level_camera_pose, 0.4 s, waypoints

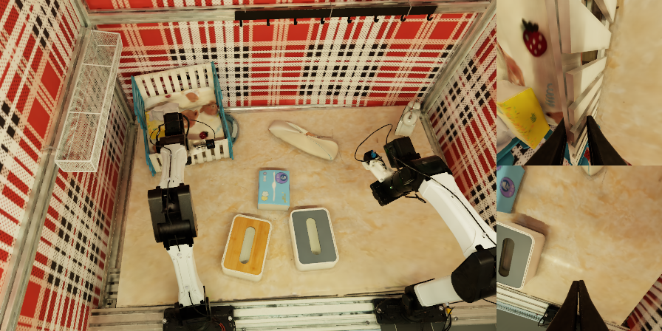R 383 940 459, -11 97 21, 89 0 46, 0. L -231 1015 656, -14 87 47, 21 49 -84, 24. Camera 1107, 0 86 51, 100 0 0
R596735365489597521589500546000 L442754414486587547521549416024

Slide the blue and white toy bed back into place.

R591736366483597519590507542000 L443754414488588547521548415048
